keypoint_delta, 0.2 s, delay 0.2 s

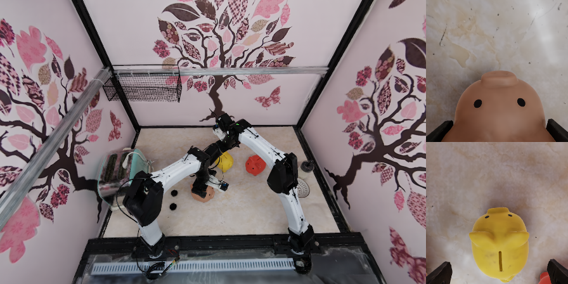R 55 725 568, -20 93 30, 81 -1 58, 89. L -33 778 365, 12 99 -7, -39 -2 -92, 83. Camera 883, 0 76 65, 100 0 0

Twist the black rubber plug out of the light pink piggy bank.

R500500500496500497504500503 L499498499517501539485499463
